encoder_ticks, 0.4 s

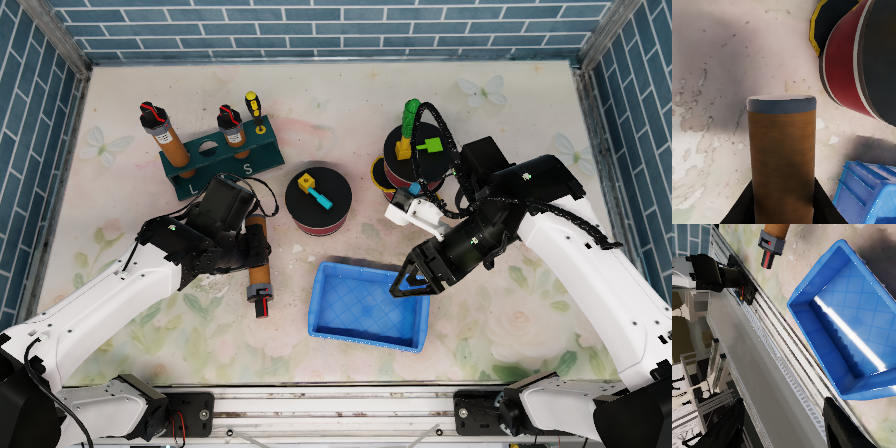R joints 21 85 74 -84 -46 -16, 173 -107 204, -31 66 -68, 45 -52 -72, 55. L joints -30 84 52 -36 4 -40, 268 134 74, 28 -25 -93, 12 -95 29, 37. Camera 10 -12 845, 37 1 -93, 0 -100 -1
2287,3011,2891,1097,1520,1861,55,1709,3000,2635,1636,2096,1590,37

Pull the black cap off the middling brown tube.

2331,2844,2678,1527,1553,2105,42,1677,3022,2698,1605,2087,1310,26
